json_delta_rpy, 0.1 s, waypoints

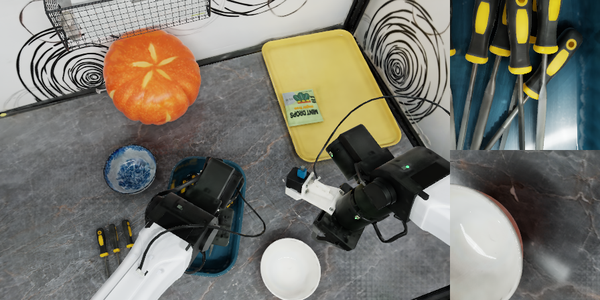R 220 -213 121, -1 31 -95, 55 -79 -26, 25. L 312 -17 86, 23 -13 -97, -49 -87 0, 14. Camera 148 -3 754, 41 -13 -90, -31 -95 0

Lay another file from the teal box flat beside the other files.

{"right": {"position": {"x": 0.4, "y": -0.2, "z": 0.2}, "rotation": {"roll": 0.4, "pitch": 0.3, "yaw": -0.8}, "grip": 0.30}, "left": {"position": {"x": 9.6, "y": -4.5, "z": -2.5}, "rotation": {"roll": -0.5, "pitch": -1.6, "yaw": 0.9}, "grip": 0.19}}
